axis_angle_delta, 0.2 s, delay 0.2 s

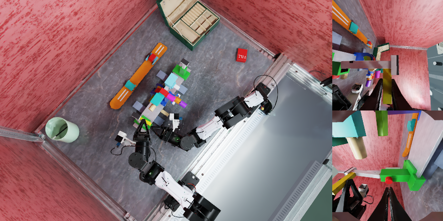R 298 165 118, 97 24 1, 1 0 -100, 0. L 331 183 237, 62 -78 -10, 12 -4 99, 16. Camera 149 255 1323, 13 -16 -98, -77 -64 0

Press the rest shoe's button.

left position: -1.6 -0.6 0.9; rotation: -0.19 -0.76 -0.63 8.7; gripper: 0.0
